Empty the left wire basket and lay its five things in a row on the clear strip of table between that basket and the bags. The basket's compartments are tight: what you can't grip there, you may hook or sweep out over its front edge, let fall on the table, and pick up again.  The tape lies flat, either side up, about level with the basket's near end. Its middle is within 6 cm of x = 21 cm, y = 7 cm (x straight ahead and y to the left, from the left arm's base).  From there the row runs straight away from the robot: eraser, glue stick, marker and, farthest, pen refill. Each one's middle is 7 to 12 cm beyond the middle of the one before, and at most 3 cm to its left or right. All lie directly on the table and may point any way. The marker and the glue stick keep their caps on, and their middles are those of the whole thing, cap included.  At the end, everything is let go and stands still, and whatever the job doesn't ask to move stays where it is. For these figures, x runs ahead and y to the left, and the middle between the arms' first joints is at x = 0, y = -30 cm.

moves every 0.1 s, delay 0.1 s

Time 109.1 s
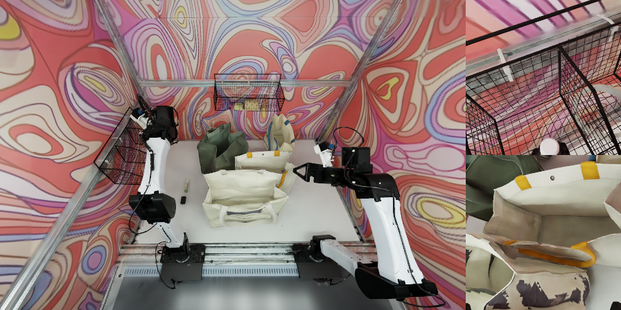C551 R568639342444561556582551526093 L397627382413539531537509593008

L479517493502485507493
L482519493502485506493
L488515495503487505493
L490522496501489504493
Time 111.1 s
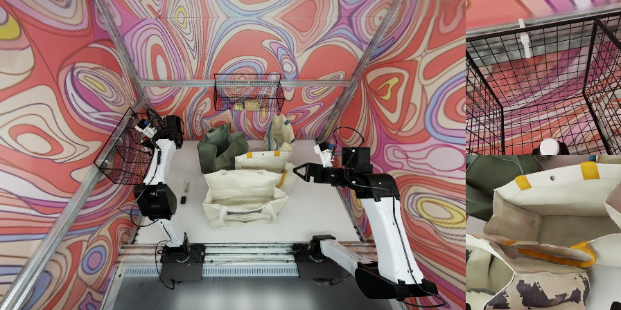C551 R568639342444561556582551526093 L395639381406531514517507598008

L497478502499503499493
L498470502500507498493
L503465503501513495493
L507460502502516494493
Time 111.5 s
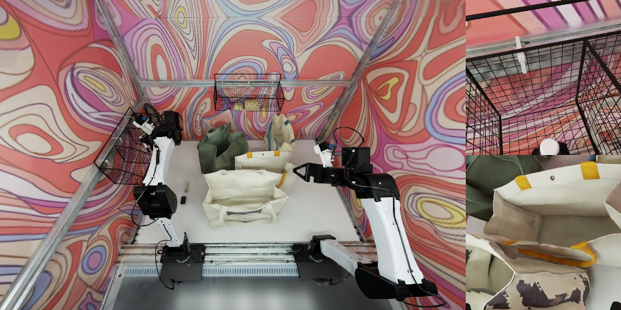C551 R568639342444561556582551526093 L395633382407531518521506598008

L518454501502520491493
L527451499502522490493
L534466498498522490493
L535489499493520491493
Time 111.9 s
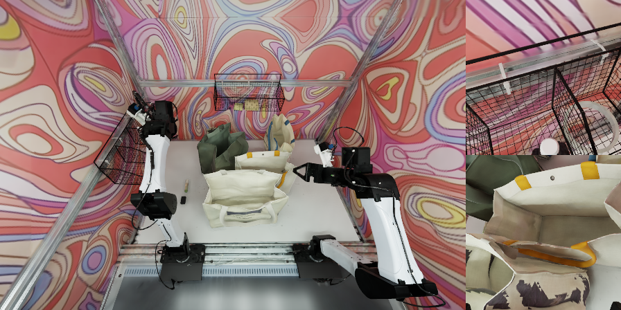C551 R568639342444561556582551526093 L399618383414536535537497593008

L533508502489517493493
L526513503489513494493
L519510503492510496493
L515508503494508496493
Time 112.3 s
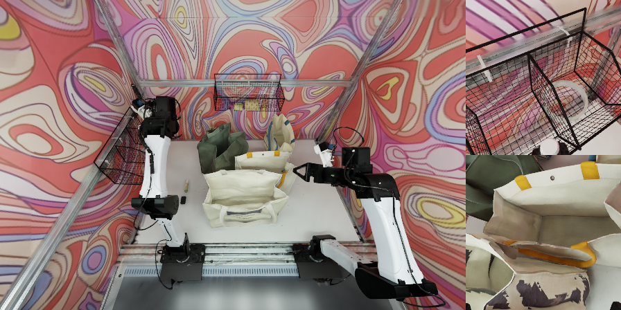C551 R568639342444561556582551526093 L409616383423544546551498586008

L513508503495507497493
L513506502496506497493
L513506503497506498493
L512505503497505498493
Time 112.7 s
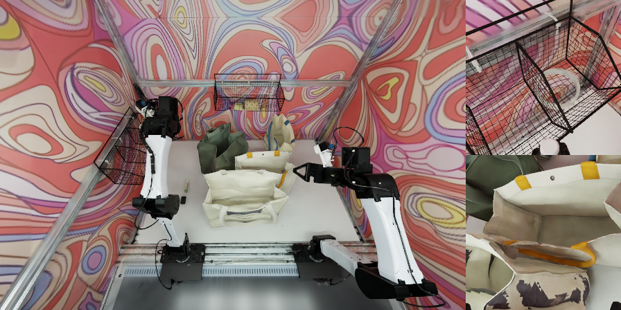C551 R568639342444561556582551526093 L412618383427548549556500583008

L511504503498505498493
L508504501498504498493
L506502501499503499493
L504502501
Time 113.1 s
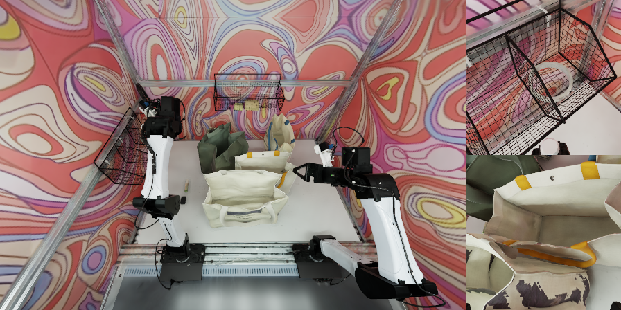C551 R568639342444561556582551526093 L415618384430550551559500581008

L503501500
L502501500
L502501500
hold
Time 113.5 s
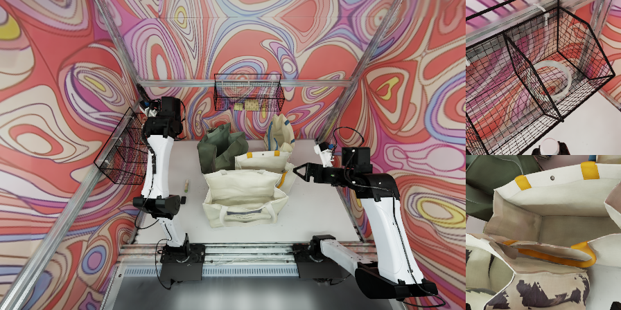C551 R568639342444561556582551526093 L415619384430550551559500581008

hold
L501496499
L500496499
L500496499
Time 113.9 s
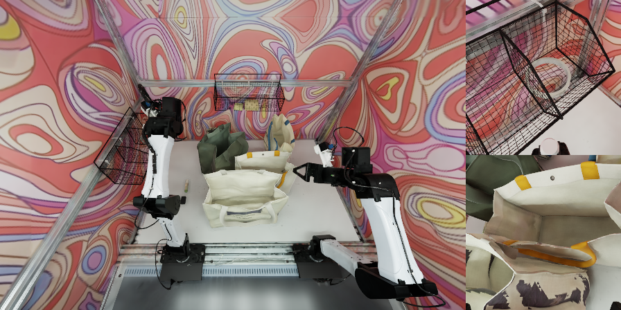C551 R568639342444561556582551526093 L416620385431551551560502580008

L500496499
L500496498
L500496499
L500496499
L499497500
L499498500
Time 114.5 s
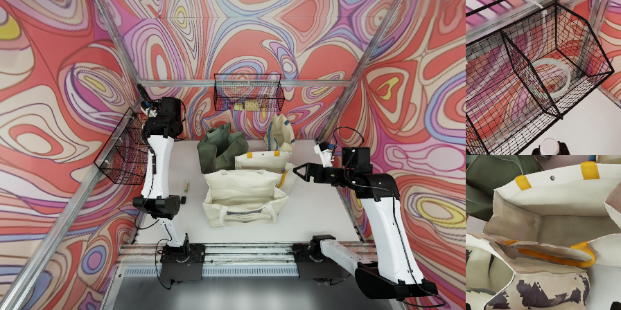C551 R568639342444561556582551526093 L416619384431551551560501580008

hold
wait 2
L497497508501501503493
L494494516503502506493
L490491529504503511493
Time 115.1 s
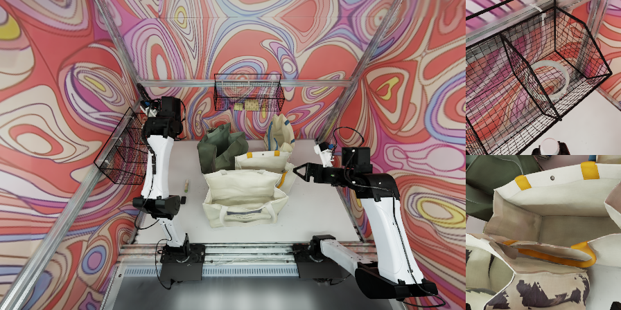C551 R568639342444561556582551526093 L416618385431549553561500579008

L486491539505503515493
L483490538505502515493
L480494541505500516493
L478497544505499515493
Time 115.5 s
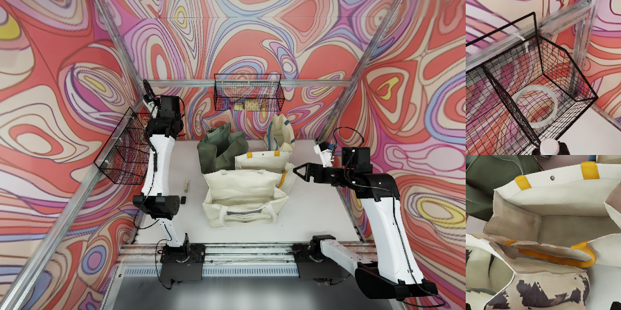C551 R568639342444561556582551526093 L414615394429538559565503576008

L477504547504498515493
L473514547502496513493
L471522545500495511493
L476521534500495508493
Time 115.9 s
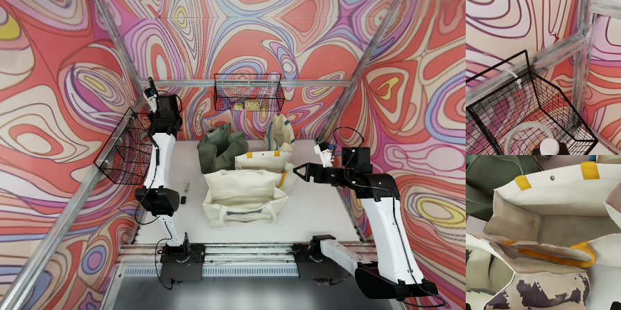C551 R568639342444561556582551526093 L407614405424526560563507577008

L474526526498494504493
L472530519497493502493
L471535516497492500493
L473538514496492499493
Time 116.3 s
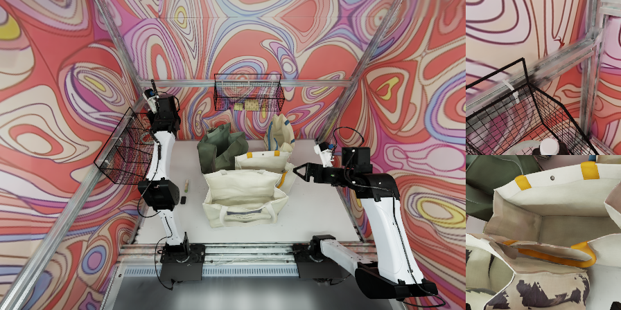C551 R568639342444561556582551526093 L400619412420522556559510580008

L482532512497494499493
L488534510497494499493
L492535509497494498493
L493534508497494498493
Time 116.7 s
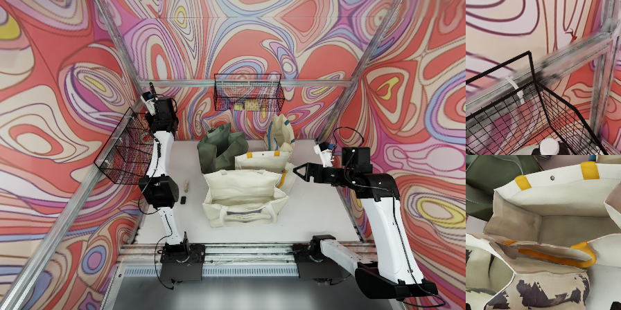C551 R568639342444561556582551526093 L395623413418523552555512582008

L493534508497494498493
L494534507497495498493
L494533507497495498493
L495533507497495498493
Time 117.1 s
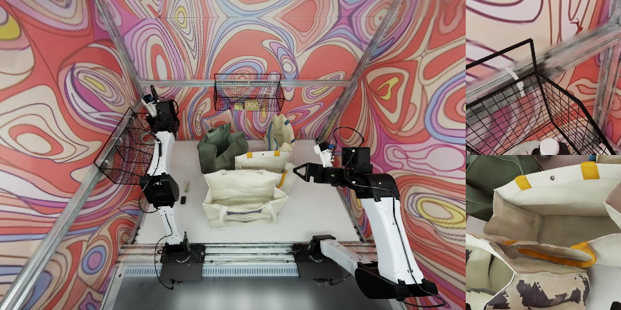C551 R568639342444561556582551526093 L395627414416524549553512584008

L495529507498496498493
L496530507497496499493
L496531507497496499493
L496530507497496499493
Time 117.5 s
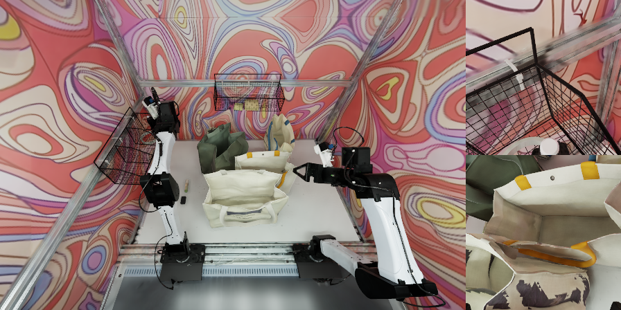C551 R568639342444561556582551526093 L394630414416525547551511585008

L496527507497496499493
L496525507497497499493
L497523507497497499493
L497521506497498499493
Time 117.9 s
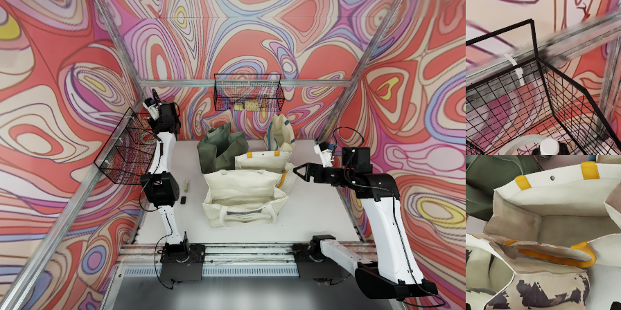C551 R568639342444561556582551526093 L394632414415525546550511586008

L497521506497498499493
L498518505497498499493
L499513503
L499506500
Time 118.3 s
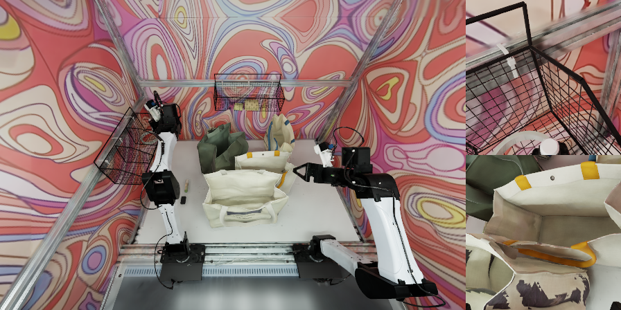C551 R568639342444561556582551526093 L393636415414527544549512587008

L499501498
hold
hold
hold
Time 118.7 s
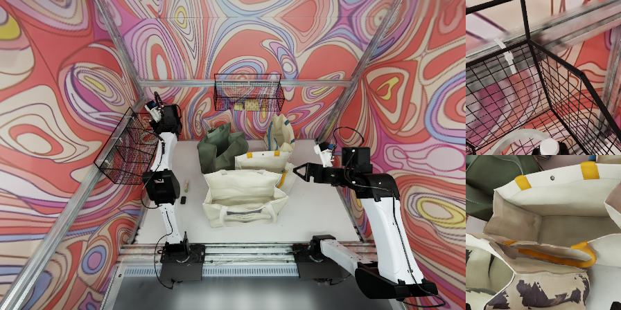C551 R568639342444561556582551526093 L393637416414527543548513587008

hold
hold
hold
hold
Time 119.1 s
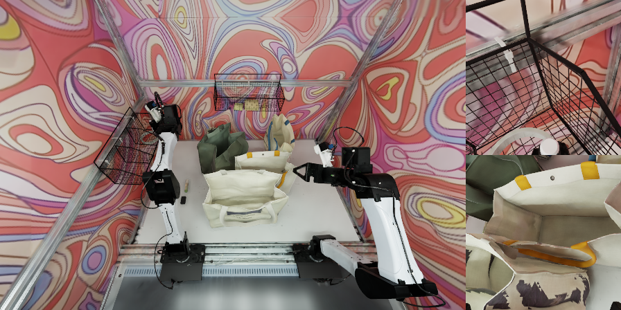C551 R568639342444561556582551526093 L393637415414528543548513587008

L502498499501500500493
L504498498502500499493
L507498497504499498493
L509496495507499498493
L511494493508498497493
L515494493508499497493
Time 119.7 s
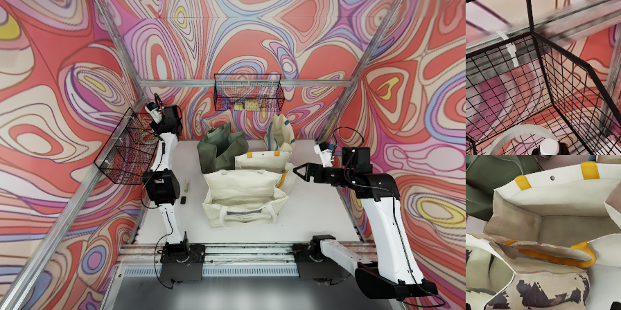C551 R568639342444561556582551526093 L393639415413528542546510588008

L516493494508500496493
L514492494508500496493
L512489495507501495493
L514486496507503495493
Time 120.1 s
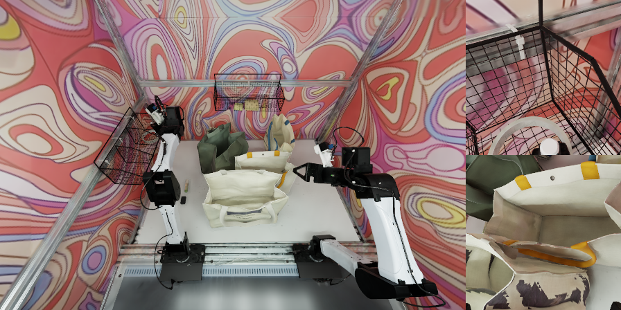C551 R568639342444561556582551526093 L395639413413527541543504590008

L515483496506504495493
L517480497506506495493
L518477498507507495493
L519474498507508495493
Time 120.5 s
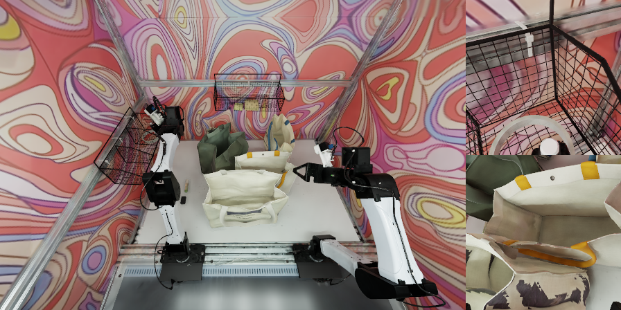C551 R568639342444561556582551526093 L395638412413528540542501591008

L520473499507508496493
L521472500507509496493
L520473500507510496493
L520473501507510496493
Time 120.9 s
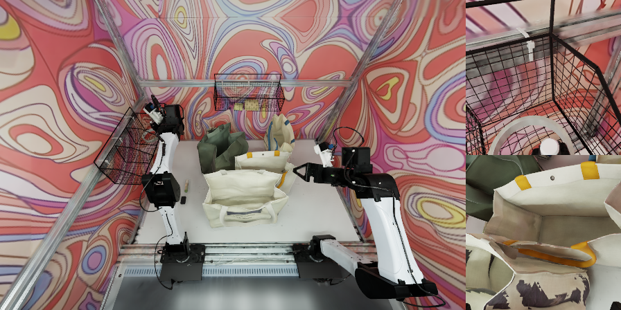C551 R568639342444561556582551526093 L397635411414529542543498590008

L521473502506511497493
L521473502505511497493
L521473502504512497493
L522473502504512498493
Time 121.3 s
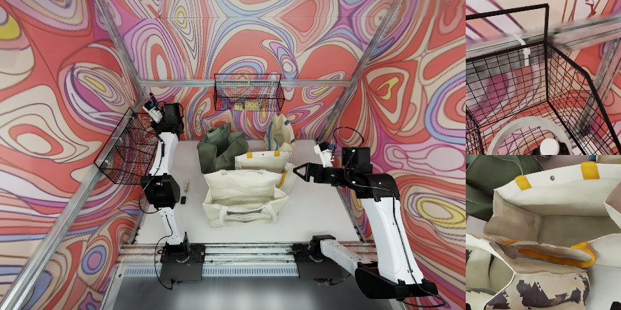C551 R568639342444561556582551526093 L399632411416529546546495588008

L522474502504512498493
L522474502504512498493
L522475503503511498493
L522476502503511498493
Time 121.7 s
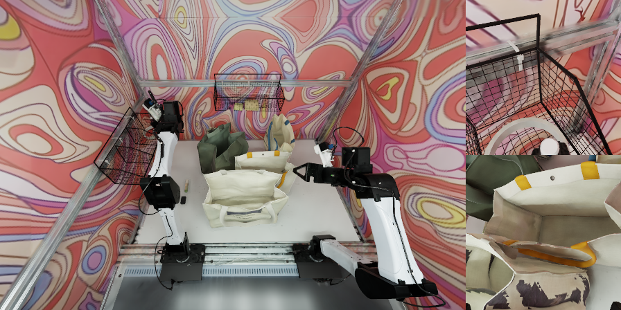C551 R568639342444561556582551526093 L400628411418529549550494586008

L522477502503510499493
L521482502502510499493
L522483502502509499493
L525482502503510498493
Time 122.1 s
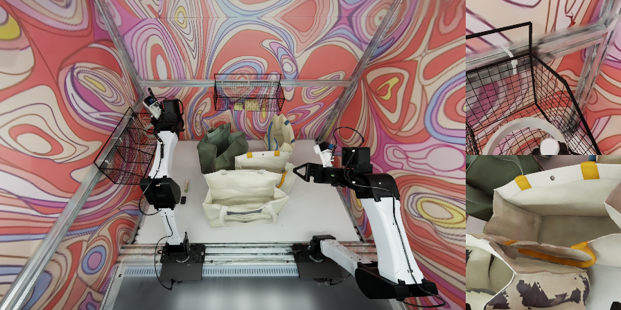C551 R568639342444561556582551526093 L402626411420529552553494585008

L528483502503510498493
L530486502503510498493
L534488502503510498493
L538490503503511498493
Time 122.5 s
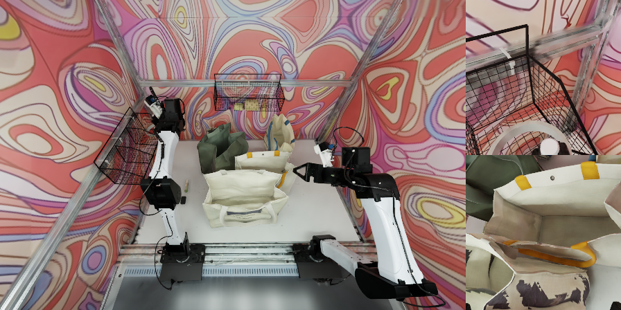C551 R568639342444561556582551526093 L404624410420528553553494584008

L540495504502512497493
L539500506501512497493
L525500502501508497493
L515496499502505498493
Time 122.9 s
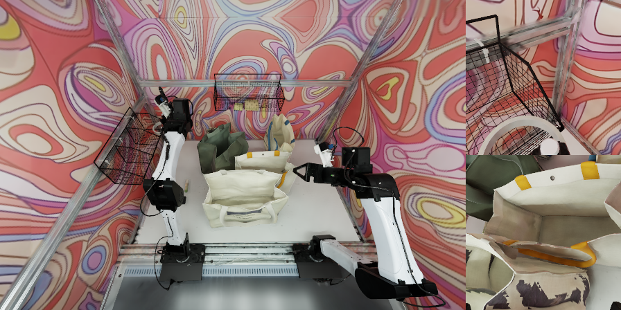C551 R568639342444561556582551526093 L416625412425529560561494579008

L508491497503503498493
L508490496504503499493
L510490496504504499493
L513490496504504499493
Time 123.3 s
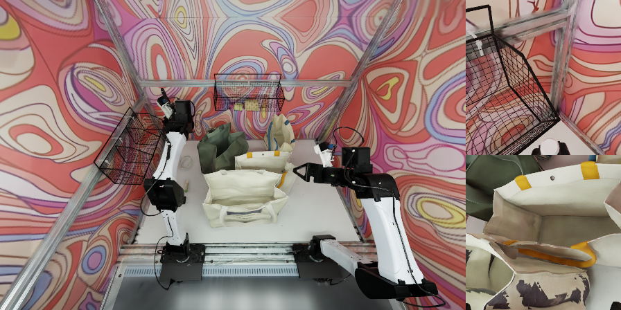C551 R568639342444561556582551526093 L417627412426531560562495579008

L512486497505504499493
L509483497506503499493
L505483497506502499493
L504483497506502499493
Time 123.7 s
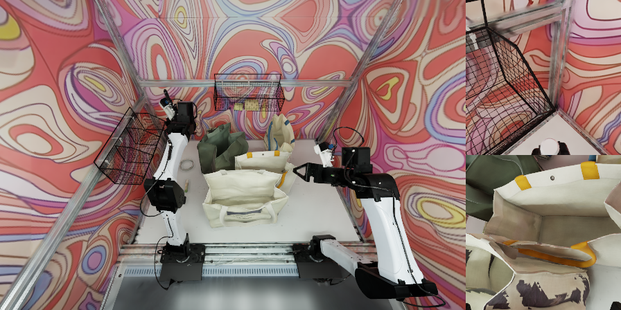C551 R568639342444561556582551526093 L419628412427531561563496578008

L504483497506502499493
L504483496506502499493
L503485497505502499493
L503490498503502499493
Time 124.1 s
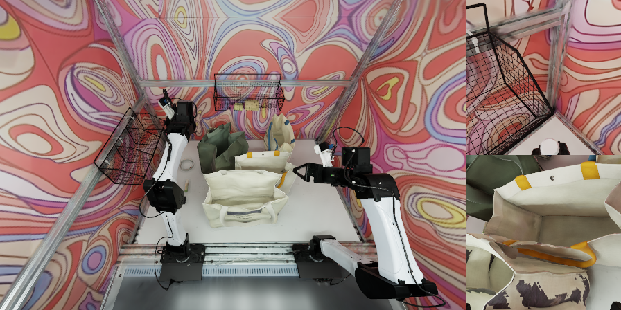C551 R568639342444561556582551526093 L419626412427529562563493577008

L502497501
L502502502
L501502502
L500502502
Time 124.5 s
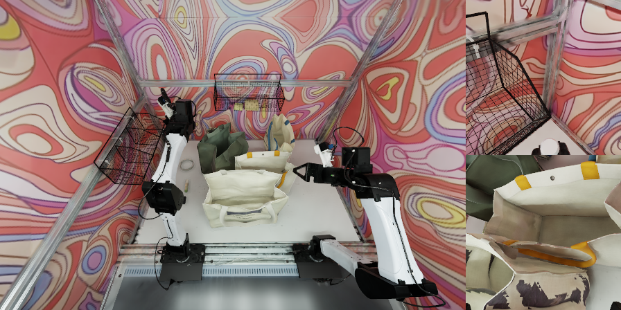C551 R568639342444561556582551526093 L420624411429528564564491576008

L500502501
L500502501
L500502501
L499502501
L499502501
L500502501
hold
L499502501
L499503501
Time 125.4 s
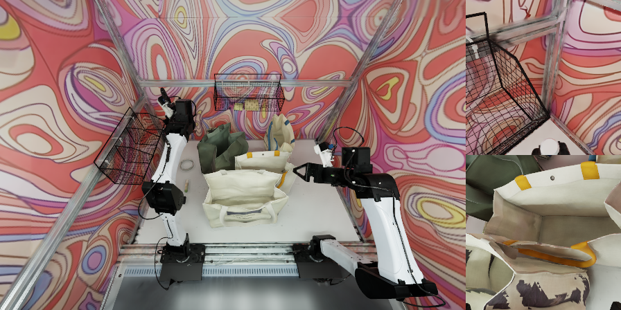C551 R568639342444561556582551526093 L420623411429528564565490576008

L500503501
L500503502
L502505500497502499493
L504508498495505498493
L508512493491510497493
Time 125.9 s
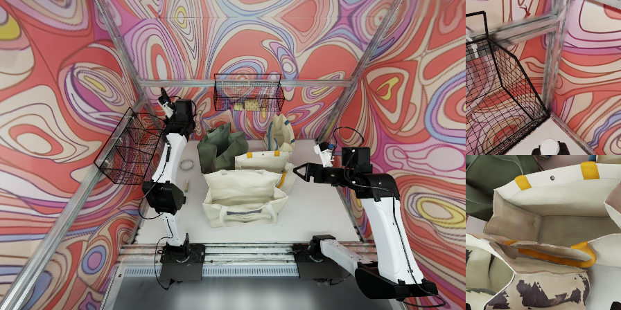C551 R568639342444561556582551526093 L420624411429530564565491575008

L511515490488515495493
L514516485486518495493
L514513480485520494493
L513512478485520494493
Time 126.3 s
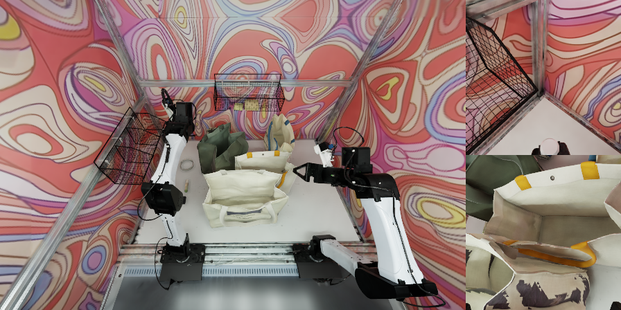C551 R568639342444561556582551526093 L425630411440541569575497567008

L512515478485520493493
L511526478483519493493
L510537479481519493493
L508543480481517493493
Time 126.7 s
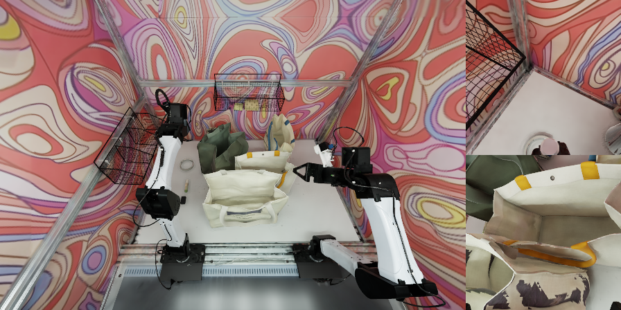C551 R568639342444561556582551526093 L428636406456555571585500553008

L507544480481516492493
L506530483487513494493
L506528483488512494493
L506529483488512494493
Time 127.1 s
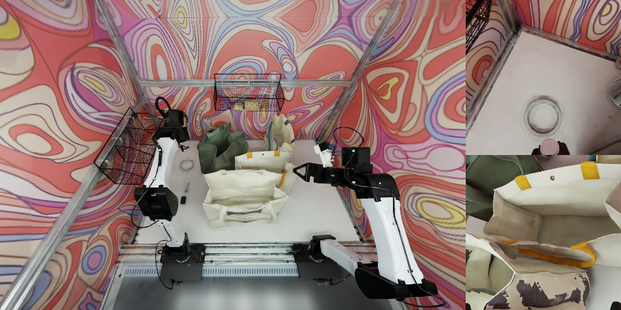C551 R568639342444561556582551526093 L429651402469571563591503541008

L505524484489510494493
L503522484490510495493
L504520486491509495493
L503523487491508496493
